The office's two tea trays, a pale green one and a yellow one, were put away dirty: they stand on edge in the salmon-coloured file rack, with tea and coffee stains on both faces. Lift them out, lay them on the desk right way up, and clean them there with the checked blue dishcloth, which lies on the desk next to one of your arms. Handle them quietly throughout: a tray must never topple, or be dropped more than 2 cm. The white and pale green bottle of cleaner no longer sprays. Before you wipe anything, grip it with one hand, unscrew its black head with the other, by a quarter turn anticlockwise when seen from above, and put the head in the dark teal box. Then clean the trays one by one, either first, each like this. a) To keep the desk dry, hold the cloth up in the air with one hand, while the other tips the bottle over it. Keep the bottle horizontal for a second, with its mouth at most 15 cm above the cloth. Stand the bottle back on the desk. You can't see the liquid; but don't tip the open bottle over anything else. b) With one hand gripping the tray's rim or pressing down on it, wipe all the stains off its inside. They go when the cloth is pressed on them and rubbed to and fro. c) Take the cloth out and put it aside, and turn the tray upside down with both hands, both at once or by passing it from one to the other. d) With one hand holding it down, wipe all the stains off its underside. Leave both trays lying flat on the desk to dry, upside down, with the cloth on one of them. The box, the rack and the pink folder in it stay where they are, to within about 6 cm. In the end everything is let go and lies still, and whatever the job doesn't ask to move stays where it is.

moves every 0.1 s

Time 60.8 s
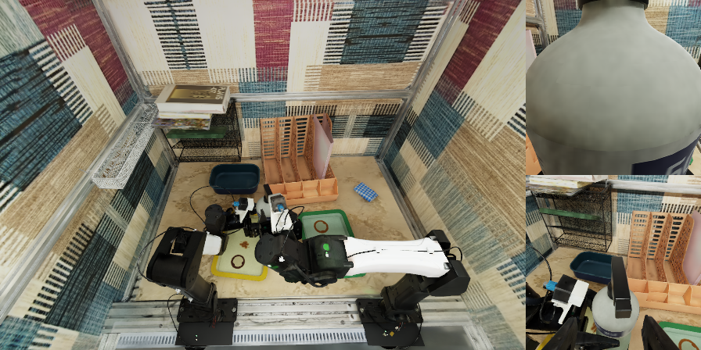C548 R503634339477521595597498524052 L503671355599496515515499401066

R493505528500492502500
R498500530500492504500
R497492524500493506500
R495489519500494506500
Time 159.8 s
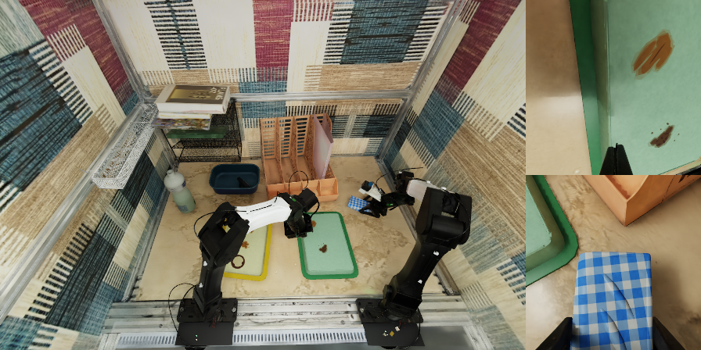C548 R604709389441575529548505587059 L535707353531595502595469501000

R471472479502486500490 L495525497
R468478481501486501490 L496521498
R464482481501487501490 L496519498499500501500
R462484481500487501490 L494519497
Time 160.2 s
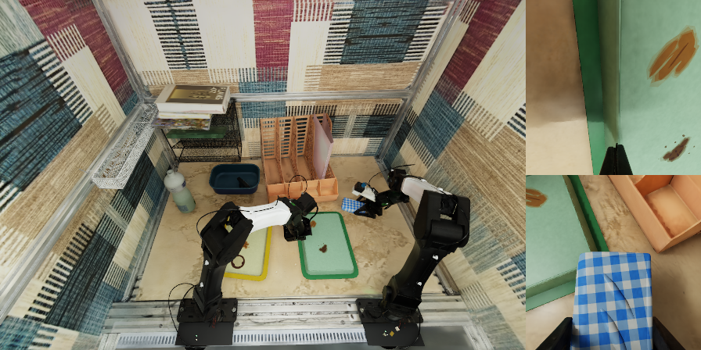C548 R592704384437575519534505594059 L535713352531595502595469501000

R457484483501486502490 L494520496498500502500
R457485486501487502490 L492519495498499502500
R458488487501488502490 L492517495498499502500
R456489488502488502490 L492515495498499502500
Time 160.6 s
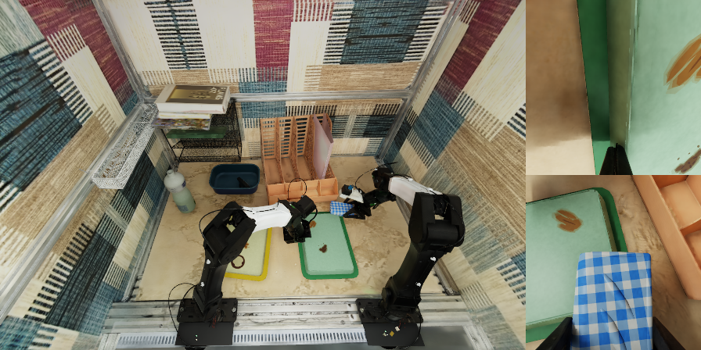C548 R579703380435575509519505598059 L534717352531595502595469501000

R456489489503488502490 L492514496
R459489492504490502490 L492513496498500502500
R470489495504493502490 L491512496498499503500
R476489497504495502490 L491511496498499503500
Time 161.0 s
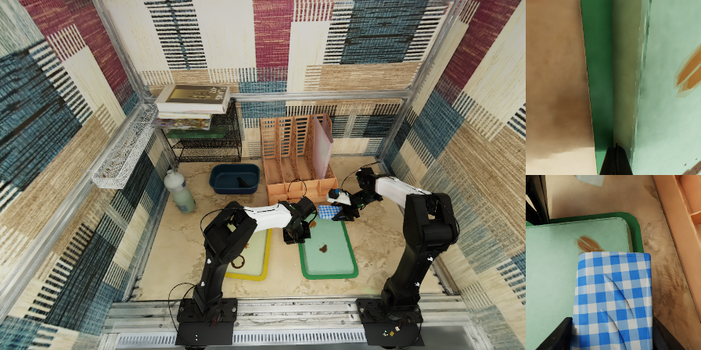C548 R567703377434575502507504600059 L534718352530595501595470501000

R479489498504496502490 L491510496
R479489497503496502490 L491510495
R479489497503496502490 L491510495
R483490498503496501490 L491510495
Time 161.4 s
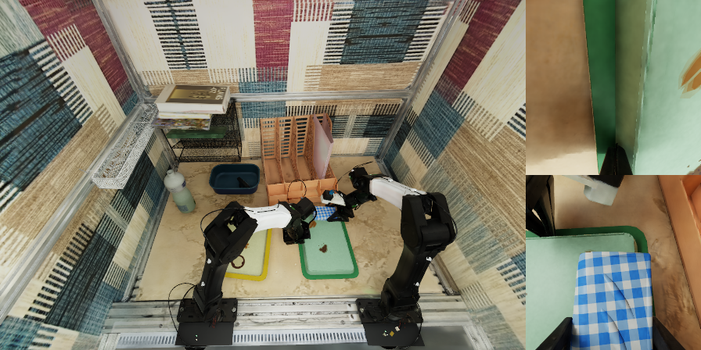C548 R561702376434575499502503600059 L534719352530595501595470501000

R486490499503497501490 L492510495
R488490500503498501490 L492510495
R489490501503498501490 L493508496
R489490501503498501490 L493508496
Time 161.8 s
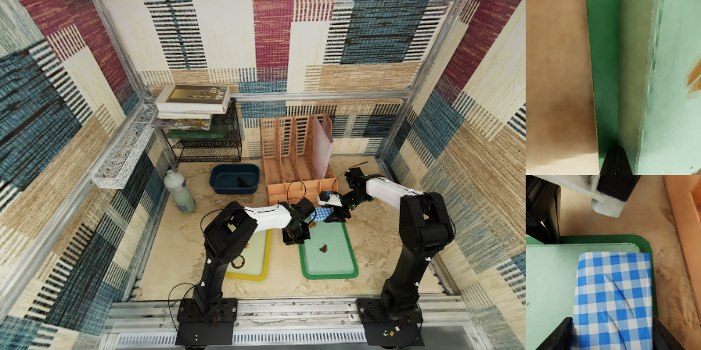C548 R557702375433575497499503600059 L534719351530595501595470502000

R489490502503498501490 L493508496
R492490503503499501490 L493508496
R495490504503499501490 L493508496
R497490505503500501490 L493508496
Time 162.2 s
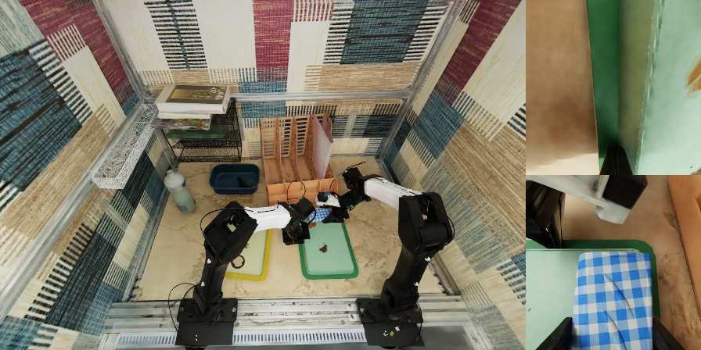C548 R556702374433575496498503600059 L534719351531595501595469502000

R497490505503500501490 L493508496
R497490505503500501490 L493508496
R497490505503500501490 L493508496
R497491504503500501490 L493508496
R498493502 L493508496
R499495501 L493508496
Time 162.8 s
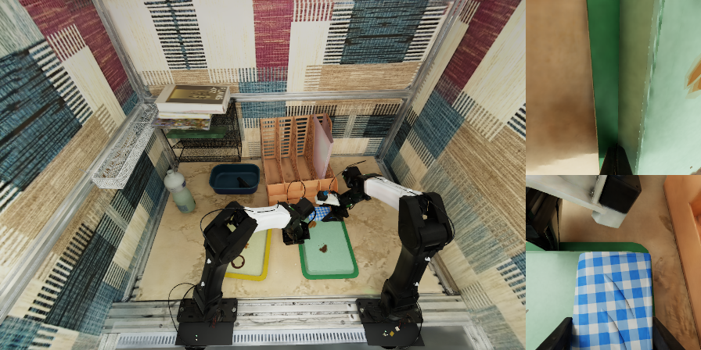C548 R555701375433574497498502600059 L534719351531595501595469502000

R499495500 L493508496
R499496500 L493508496
R499497500 L493508496
L493508496
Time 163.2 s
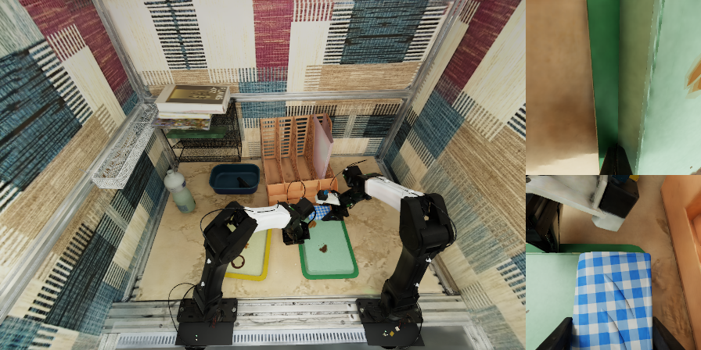C548 R555700376433574499498500600059 L534719351531595501595469502000

L493508496
L493508496
R500508504503500501490 L493508496
R500515507506499501490 L493508496
R502527500503500501490 L493508496
